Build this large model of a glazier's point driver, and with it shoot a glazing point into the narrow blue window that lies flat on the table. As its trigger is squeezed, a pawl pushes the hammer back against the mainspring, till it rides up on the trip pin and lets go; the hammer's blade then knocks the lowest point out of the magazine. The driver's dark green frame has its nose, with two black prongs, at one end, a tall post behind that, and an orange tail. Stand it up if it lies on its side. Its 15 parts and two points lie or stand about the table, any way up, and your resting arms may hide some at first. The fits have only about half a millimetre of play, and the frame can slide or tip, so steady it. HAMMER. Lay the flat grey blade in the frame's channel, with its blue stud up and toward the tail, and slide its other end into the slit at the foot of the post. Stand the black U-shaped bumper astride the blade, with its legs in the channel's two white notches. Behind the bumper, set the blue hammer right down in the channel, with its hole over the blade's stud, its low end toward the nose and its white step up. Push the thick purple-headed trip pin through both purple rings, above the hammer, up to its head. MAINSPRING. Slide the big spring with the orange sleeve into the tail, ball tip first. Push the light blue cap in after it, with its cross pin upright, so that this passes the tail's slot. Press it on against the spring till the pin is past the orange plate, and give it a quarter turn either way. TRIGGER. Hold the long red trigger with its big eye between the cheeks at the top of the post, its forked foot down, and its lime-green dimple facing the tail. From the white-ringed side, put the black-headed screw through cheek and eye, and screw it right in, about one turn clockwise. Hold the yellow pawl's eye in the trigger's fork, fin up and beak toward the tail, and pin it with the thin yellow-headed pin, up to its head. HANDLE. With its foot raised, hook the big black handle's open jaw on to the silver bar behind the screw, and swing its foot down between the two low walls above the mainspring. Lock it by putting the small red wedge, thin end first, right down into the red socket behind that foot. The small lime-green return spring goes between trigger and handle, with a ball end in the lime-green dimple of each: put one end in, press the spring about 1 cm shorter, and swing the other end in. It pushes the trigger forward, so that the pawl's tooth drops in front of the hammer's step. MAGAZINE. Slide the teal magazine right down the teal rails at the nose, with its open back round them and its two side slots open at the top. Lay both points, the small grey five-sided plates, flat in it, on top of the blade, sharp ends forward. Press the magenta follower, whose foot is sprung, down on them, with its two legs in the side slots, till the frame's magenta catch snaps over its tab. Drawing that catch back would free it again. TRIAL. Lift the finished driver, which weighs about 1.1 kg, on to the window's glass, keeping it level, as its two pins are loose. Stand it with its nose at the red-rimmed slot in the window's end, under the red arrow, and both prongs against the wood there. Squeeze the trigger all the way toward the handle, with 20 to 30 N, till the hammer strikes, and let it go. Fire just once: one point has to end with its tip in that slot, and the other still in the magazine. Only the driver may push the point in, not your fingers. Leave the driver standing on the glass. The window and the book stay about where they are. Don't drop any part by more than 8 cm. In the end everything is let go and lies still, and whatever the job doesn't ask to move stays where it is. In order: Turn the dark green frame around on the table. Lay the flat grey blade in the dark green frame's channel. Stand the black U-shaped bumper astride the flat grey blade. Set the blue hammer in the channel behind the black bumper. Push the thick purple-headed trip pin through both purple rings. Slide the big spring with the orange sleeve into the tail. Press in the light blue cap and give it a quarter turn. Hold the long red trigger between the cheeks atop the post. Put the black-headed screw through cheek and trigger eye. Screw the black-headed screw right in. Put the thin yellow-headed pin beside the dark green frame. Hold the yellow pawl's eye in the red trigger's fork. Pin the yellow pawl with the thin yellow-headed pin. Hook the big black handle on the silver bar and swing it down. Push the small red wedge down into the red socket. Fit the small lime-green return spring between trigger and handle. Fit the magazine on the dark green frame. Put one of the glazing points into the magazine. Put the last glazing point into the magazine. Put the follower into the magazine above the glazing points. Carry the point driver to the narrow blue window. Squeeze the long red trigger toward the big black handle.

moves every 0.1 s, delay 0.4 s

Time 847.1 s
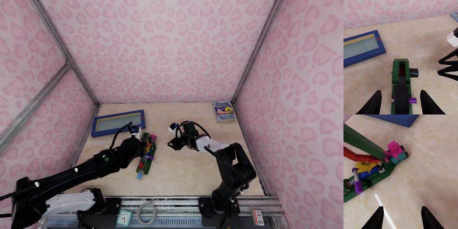C550 R499700362433567530561528574052 L461670347515557581598500481055

L505506512
L504506509
L504505508
L505505508
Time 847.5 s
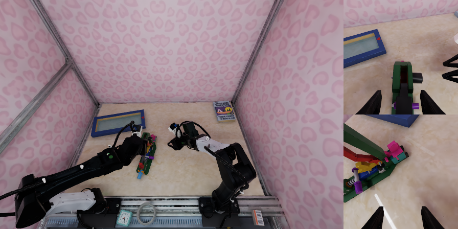C550 R499700362433567530561528574052 L462672350515557581598500481055

L504506509
L504507510
L503505508
L503503506
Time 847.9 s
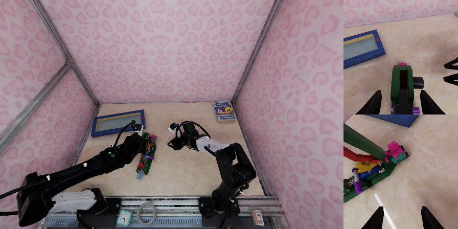C550 R499700362433567530561528574052 L462673352515557581598500481055

L503501503
L502501503
L502502502
L501502501
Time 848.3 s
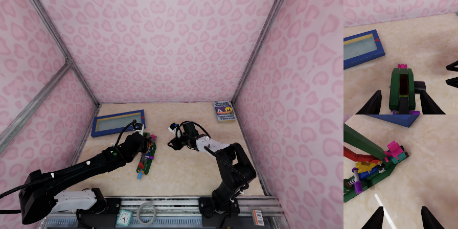C550 R499700362433567530561528574052 L463675354515557581598500481055

hold
hold
hold
hold
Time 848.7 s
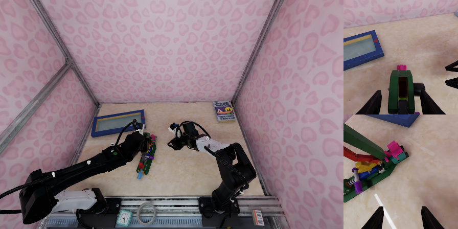C550 R499700362433567530561528574052 L463675354517557580598500480055

L500500500501499500460
L499500500500499500460
L499500500500499500464
L500500500500499500470
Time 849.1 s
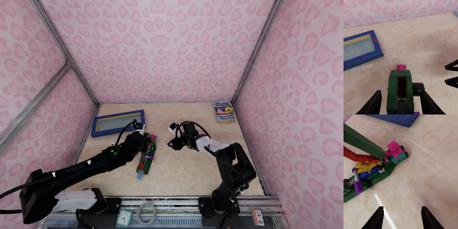C550 R499700362433567530561528574052 L463675354517557580598500479055

L500500500500499500470
L500499500500499500470
hold
hold
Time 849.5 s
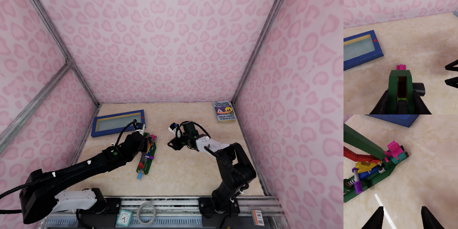C550 R499700362433567530561528574052 L463675354517557580598500479032

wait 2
L499490502501498500490
L499481503502498499490
L499475503502498499490
L499469502503498499490
L499462502503499499490
L499457503504499498490
L500459504506499497490
L502461505508499495490
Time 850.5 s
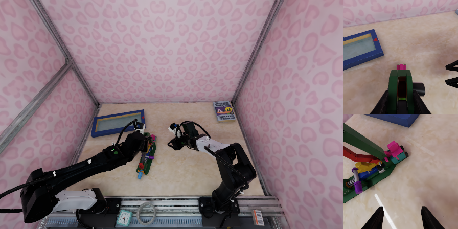C550 R499700362433567530561528574052 L463675354516559579598501480032

L503462507509499493490
L503462507509499493490
L503462507509499493490
L504462507509499493490
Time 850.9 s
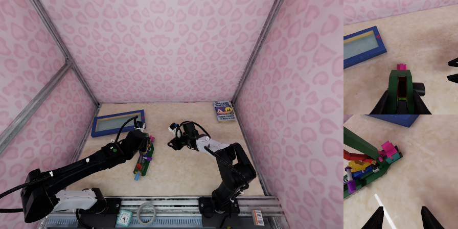C550 R499700362433567530561528574052 L462674353513563577598504480032

L504463507509499493490
L505464508510499492490
L506466509510499492490
L506468509510499492490
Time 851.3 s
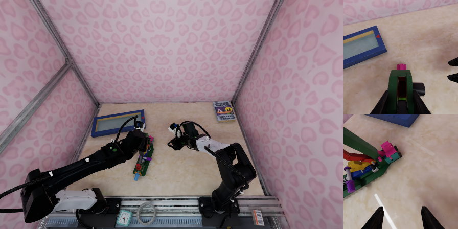C550 R499700362433567530561528574052 L461673353512564576598505480032

L505472509509499492490
L504480508508499494490
L504488507506499495490
L505493506504500497490
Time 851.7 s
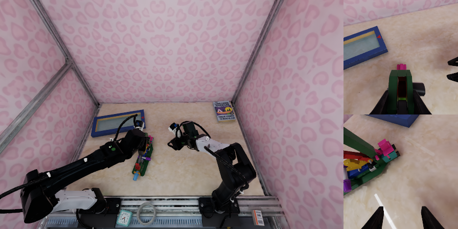C550 R499700362433567530561528574052 L461670353513563577598504480032

L504496504503500497490
L504498503
L503500502
L502501501
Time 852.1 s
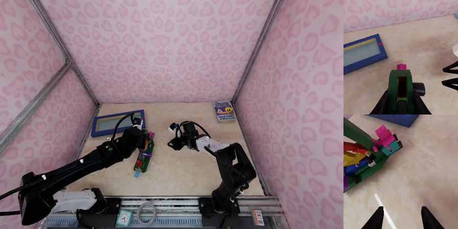C550 R499700362433567530561528574052 L462665354515558580598502481032

L502501501
L501502501
L501502501
L502501501
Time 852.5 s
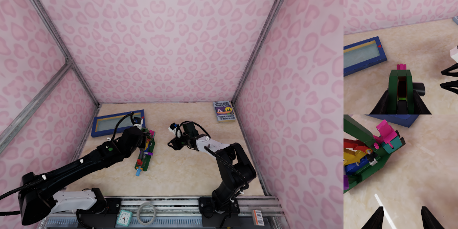C550 R499700362433567530561528574052 L462664355515557581598501481032

L502501500
L502501501
L501501501
hold
L502500501
L502499501
L503497501
L502497501
L503497505501503499490
L504497509501505499490
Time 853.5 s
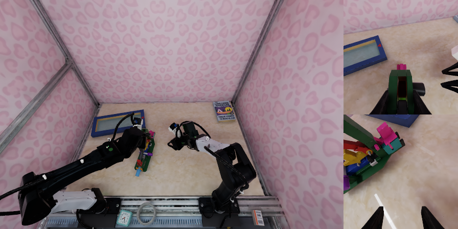C550 R499700362433567530561528574052 L462665355515557581598502481032

L508497514501511499490
L510496520501516499490
L513497524501521499490
L518497525501524499490
L523495524501527499490
L527490523502529497490
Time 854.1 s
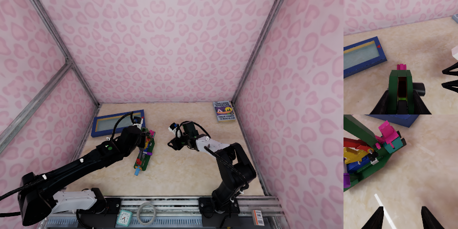C550 R499700362433567530561528574052 L461665357519558580597502476032

L529483523504530496490
L530474525506530494490
L531468527507531492490
L531469526507531492490
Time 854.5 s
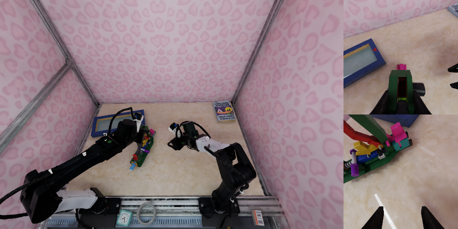C550 R499700362433567530561528574052 L460670364526562574593504463032

L530472524506531493490
L528474521506532493490
L529475519505532493490
L529478517503533493490
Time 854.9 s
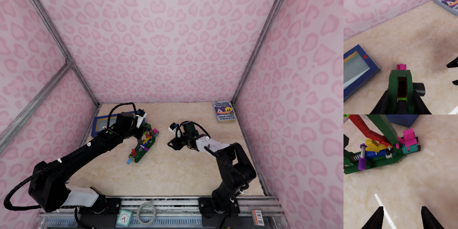C550 R499700362433567530561528574052 L462671372541564564583503444032

L530481516502533494490
L531484515500534494490
L530486512500533493490
L528486508499532492490
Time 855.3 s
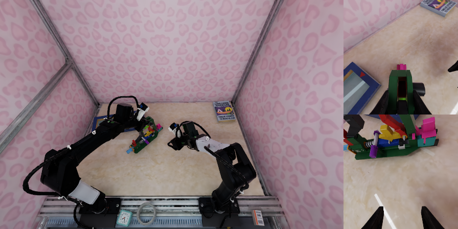C550 R499700362433567530561528574052 L465670383553563557571505429032

L524485498498528492490
L522484493497526491490
L521483489496524491490
L520482490496523491490
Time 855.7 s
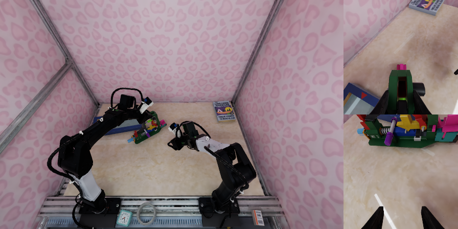C550 R499700362433567530561528574052 L469671393561563548557507418032

L518481490497521490490
L515480490498519490490
L513479491499518490490
L512479493500518490490
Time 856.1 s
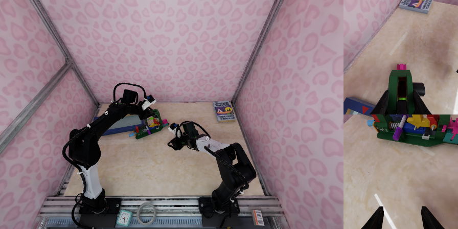C550 R499700362433567530561528574052 L472672398567565537544505410032

L512479492500517490490
L511479492501516490490
L511479492501516490490
L510479490501515490490
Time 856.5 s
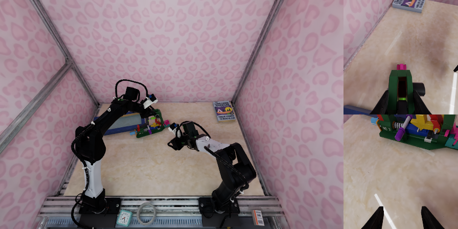C550 R499700362433567530561528574052 L474673399569566530538502408032

L509479489501514489490
L508480487502513489490
L508480487501512489490
L508479488501512489490
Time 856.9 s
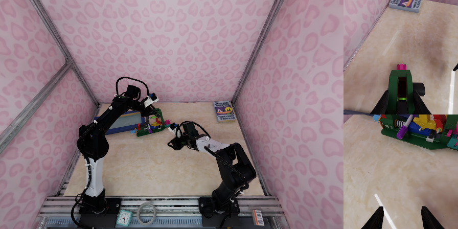C550 R499700362433567530561528574052 L475673401570566527534502406032

L508480488501512489490
L508480488501511490490
L509480489501509490490
L510482490500508491490
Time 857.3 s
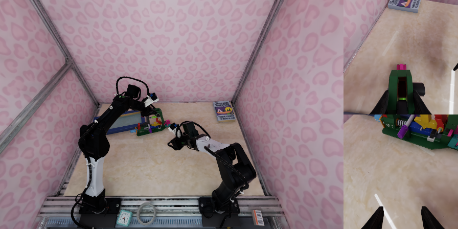C550 R499700362433567530561528574052 L475673400570566526533502406032

L511484491500507491490
L511485491499506492490
L510490492499505493490
L508493493498504494490
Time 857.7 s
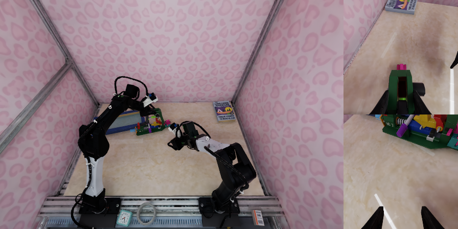C550 R499700362433567530561528574052 L474671400573564524529503404032

L506497493497502496490
L505499493495501497490
L503501492494500498490
L502503493494500499490
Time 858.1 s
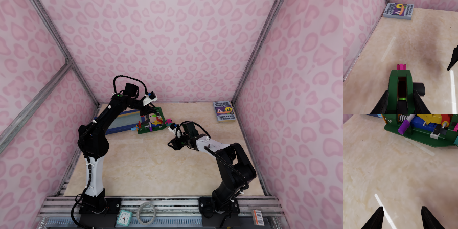C550 R499700362433567530561528574052 L476668400576560523525505403032

L501503494495499500490
L501504495495499500490
L500504495496499501490
L500504495497500501490
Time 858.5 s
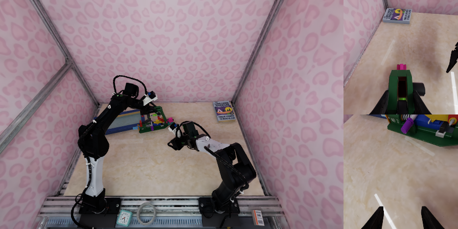C550 R499700362433567530561528574052 L477667399578558522524504403032

L500504496
L499503498
L499502499
hold
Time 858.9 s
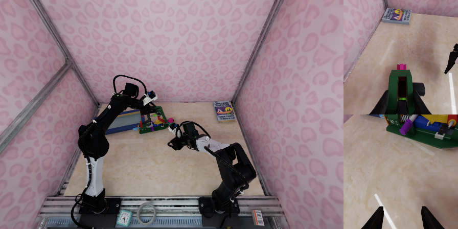C550 R499700362433567530561528574052 L477667399578558521525502403032

hold
hold
hold
L500505500
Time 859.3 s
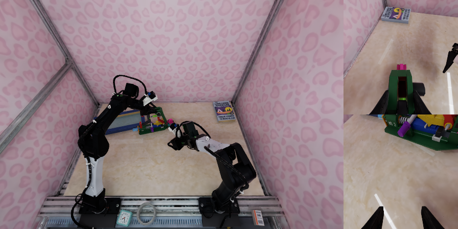C550 R499700362433567530561528574052 L476667398578559520525501403032

L500510500
L499513500
L499515500500499500490
L500511501
L500506502
L500502503504499499490
L500501504504499498490
